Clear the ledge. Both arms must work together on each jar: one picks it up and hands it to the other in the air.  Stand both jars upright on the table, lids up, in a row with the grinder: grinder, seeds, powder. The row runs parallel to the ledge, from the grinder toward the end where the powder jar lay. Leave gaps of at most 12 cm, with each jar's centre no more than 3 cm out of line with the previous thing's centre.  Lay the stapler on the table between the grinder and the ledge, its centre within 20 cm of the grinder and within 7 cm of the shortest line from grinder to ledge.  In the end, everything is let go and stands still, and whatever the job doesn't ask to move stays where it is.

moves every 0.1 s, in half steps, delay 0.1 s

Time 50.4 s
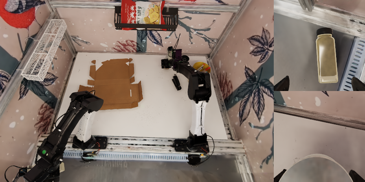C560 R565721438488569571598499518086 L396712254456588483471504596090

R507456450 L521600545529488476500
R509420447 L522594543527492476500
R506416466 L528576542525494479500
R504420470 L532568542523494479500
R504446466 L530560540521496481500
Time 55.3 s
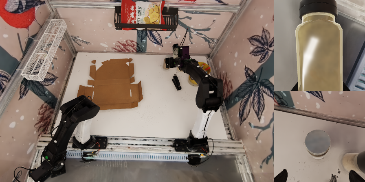C560 R568701423488570570598499518086 L395730257464593490466497594044

L515508519510498493460
L515508519510500493460
L515508521510500493490
L515508521510500493490
L515508521510500493490
L515508519510500493490
L515508519510500493490
L515508521510500493490
L515508521510500493490
L515508521510500493490
L515508519510498493490
L515508519510498493490
L515508519510500493490
L515508519510500493490
L515508519510500493490
L515508519510500493490
L515508519510500493490
L515508521510500493490
L513508521510500493490
L513508521510500493490
L515508519510500493490
L515508519510500493490
L515508519510500493490
L515508519510500493490
L515508521510500493490
L513508521510500493490
L513508521510500493490
R485492487496496504505 L513488517508500494490
R470486474492492506505 L513466517508500494490
R455476456491486511500 L505442526508504496490
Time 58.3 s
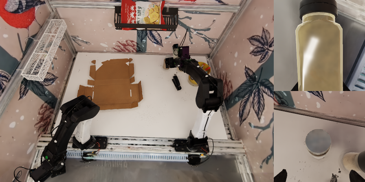C560 R567702422487572569598500518090 L396729258466594492466496594044

R441462443489484515500 L491422527504508502490
R428454436489480517500 L476418539500516508490
R426456432489480519500 L469426554501522512490
R430464430485480519500 L472438572505526512490
R434470428483482519500 L476442577509528514490
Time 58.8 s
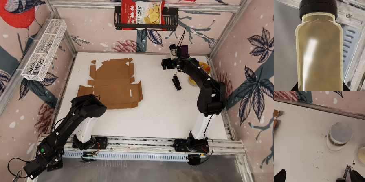C560 R556695412473574562595511528090 L394719267465594497478495597044

R434472428483482519500 L478440579509528516490
R432470426483482519500 L481436581509528518490
R432468424483480519500 L487438583511530517490
R434468424483480517500 L493440585513530517490
R434468424483480517500 L501442586515530517490
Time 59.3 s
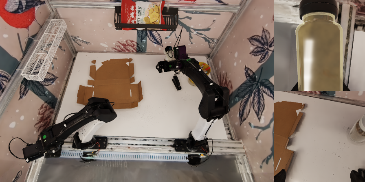C560 R546690401460575553591522536090 L393713282462592508498491600044

R434468424483480517500 L505442588515532517490
R434466424483480519500 L513444589517534517490
R436464424483480519500 L517444587517534517490
R436462426483480519500 L525448587519536517490
R434462426485480519500 L531450586521538515490
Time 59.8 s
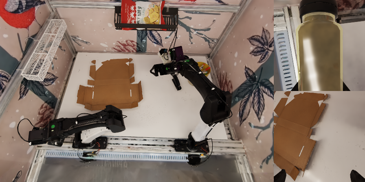C560 R534684388448575541583535543090 L397707298460589523524486596044

R432462426485480519500 L537452584523540515490
R432458428485480519500 L541452582525542513490
R432460430485482519500 L542452578527542512490
R434462434487482517500 L544454576529542512490
R439460441489484517500 L544454574529542512490
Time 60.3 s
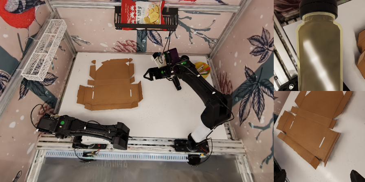C560 R522680375437573527574547548090 L407704312468585542551478583044

R443460447491484515500 L544456572531544510490
R451462455493486514500 L544460570531542508490
R456464460495488512500 L540462568532542506490
R464468468495490510500 L540464572534544506490
R470468474496492508500 L538466572536542504490
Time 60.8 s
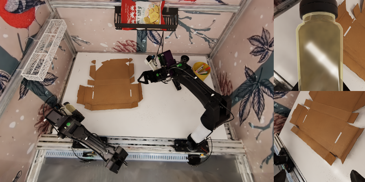C560 R513678366431570517568555549090 L419701323484579559574470560044

R479470483498494508500 L540464574538542506490
R485474489500494506500 L544460578540544506490
R490476493502496506500 L547456579542544504490
R490478495502496506500 L549454579542542502490
R490478495502496506500 L551450581544542501490
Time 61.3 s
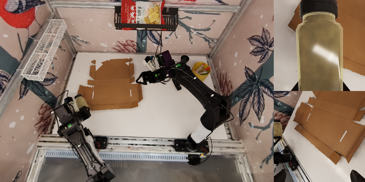C560 R511677364430570514566557548090 L431702333508571570588462529044

R490478495504494506500 L557448581546544499490
R490478495504494504500 L563444581546544499490
R490478495504494504500 L569442580546544497490
R490478497504494504500 L575438578548542497490
R490478497504494504500 L576436576550540497490
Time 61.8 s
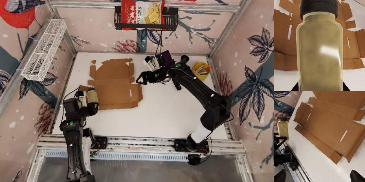C560 R511677364430570514566557548090 L443702341530563572591458500044

R490478497504494504500 L578432574552538497490
R490480495504494504500 L578428572554534495490
R490480495504494504500 L580424570556532495490
R490480495504494504500 L582422565558530495490
R490480495504494504500 L584416563560526495490
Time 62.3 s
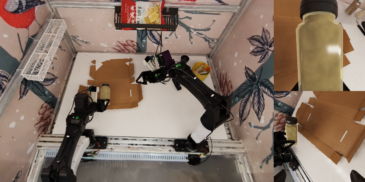C560 R511676364430570514566557548090 L460703348551554567585457470044

R490480495504494504500 L584412561562524492490
R490480495504494504500 L585408557564520490490
R492484496504496504500 L585406555565518488490
R496490498 L585404551565516488490
R498496498 L579398550565512484490
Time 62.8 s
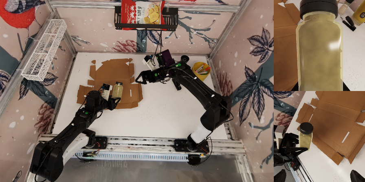C560 R510675364428568514565558550090 L477704353563546562578464448044

R498496500 L557396547559506485490
R500496500 L548398541557502483490
R500496500 L542402538555500483490
R500496500 L546408531551502485490
R500496500 L540414530547502485490
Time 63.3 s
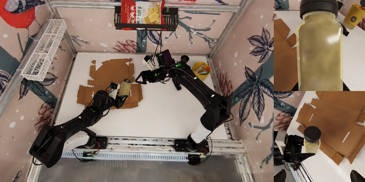C560 R510675364428568514565558550090 L487701356568537564574472438044

R500496500 L532414528545500483490
R500496500 L530412526543500484490
R500496500 L527412524541500482490
L527414520541500484490
L527416522539498484490
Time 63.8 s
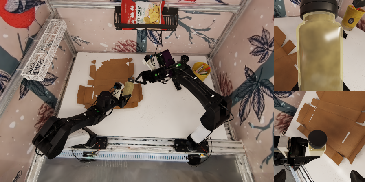C560 R510674364428568514565558550090 L492701358569532565572478435044

L525416521537498482490
L519416519535498482490
L513414519533498482490
L511414517531498482490
L511418517531500482490
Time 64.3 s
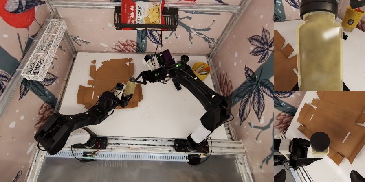C560 R510674364428568514564557551090 L494701358568530567573481434044

L511418515529500482490
L513418515529500482490
L513420515529500482490
L511420515529500482490
L511420515529500482490
L511422515527500482490
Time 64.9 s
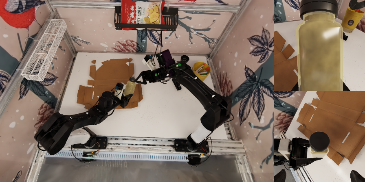C560 R510674364428568514564557551090 L494700359568529567573482434044

L511422513527500482490
L511422515527500482490
L511422513527500482490
L511422513527500482490
L511422515527500482490
L511422513527500482490
L511422513527500482490
L511422515527500482490
L511422513527500482490
L511422515527500482490
L511422513527500482490
L511422513527500482490
L511422515527500482490
L511422515527500482490
L511422513527500482490
R490514499496500502500 L509448510519500489490
R480528499492500504500 L504474506510500493490
R464546500490500503500 L504472506510500493490
R452566501488500501500 L504470508512500493490
R446574505488500499500 L507460510514500491490
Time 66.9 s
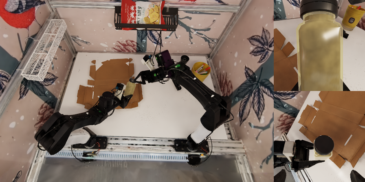C560 R506675364426565514562559552090 L493703358568533566573481434044

R448580509488502497500 L509452512517500489490
R465566510490504497500 L509448512517500487490
R473558512492506496500 L509446514519500487490
R477552511494506496500 L509446514519500487490
R479556511494506494500 L509446514519500487490
